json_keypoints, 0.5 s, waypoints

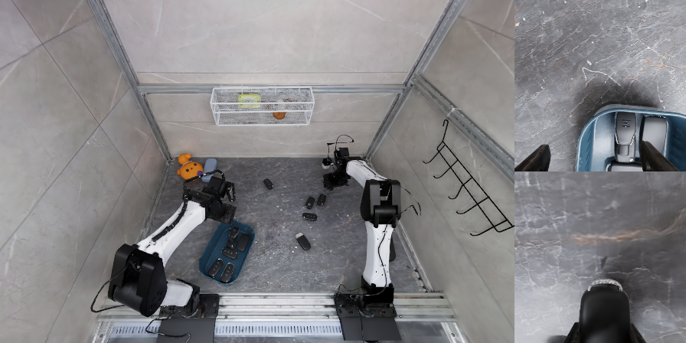R 518 -294 32, 27 8 -96, 26 -97 -1, 33. L 297 205 134, 35 -10 -93, -28 -96 0, 68. Camera -118 71 887, 65 0 -76, 0 -100 0
{"right": {"points": [485.5, -303.2, 147.5, 510.6, -268.0, 32.4, 524.5, -319.6, 32.1]}, "left": {"points": [254.9, 217.1, 246.0, 284.5, 163.3, 133.9, 309.1, 247.5, 134.4]}}

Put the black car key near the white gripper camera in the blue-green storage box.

{"right": {"points": [395.5, -198.9, 234.7, 417.8, -170.6, 119.1, 431.7, -199.9, 119.2]}, "left": {"points": [352.3, 341.4, 229.6, 394.4, 295.1, 118.2, 402.3, 382.8, 119.5]}}
